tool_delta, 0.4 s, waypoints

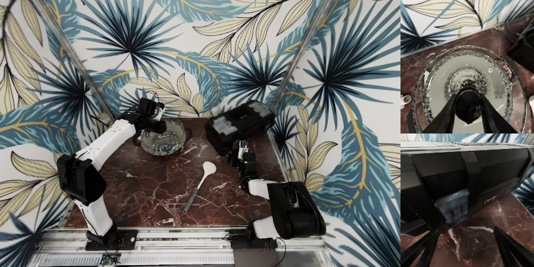R 226 704 432, 4 40 92, 100 -7 -1, 93. L -201 596 520, 19 80 57, 95 1 -32, 40. Camera 796, 1 78 62, 100 -1 0

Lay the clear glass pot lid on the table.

L396410420513508477460
